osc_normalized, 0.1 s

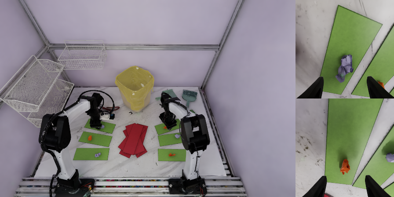R 350 -218 52, -1 0 -100, -87 -49 1, 62. L 358 240 53, -2 1 -100, -99 -11 2, 65. Camera -109 -81 905, 63 -1 -78, 0 -100 1

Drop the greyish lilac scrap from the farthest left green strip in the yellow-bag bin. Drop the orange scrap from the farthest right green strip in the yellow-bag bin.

[0.000, 0.000, -0.025, 0.000, 0.000, 0.000, -0.34, 0.001, -0.001, -0.027, -0.003, 0.006, 0.008, -0.38]
